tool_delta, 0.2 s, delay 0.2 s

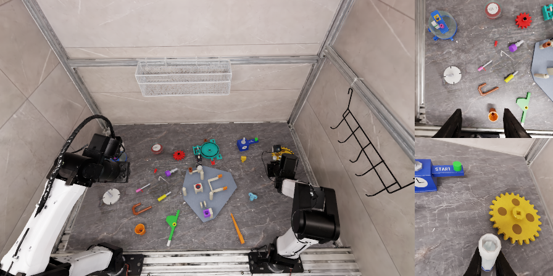R 328 826 520, 11 58 81, 98 -18 0, 17. L -313 615 347, -5 89 44, 100 5 1, 45. Camera 896, -1 77 64, 100 1 0

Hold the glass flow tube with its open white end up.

R532497501488525521486 L500500500500500500499
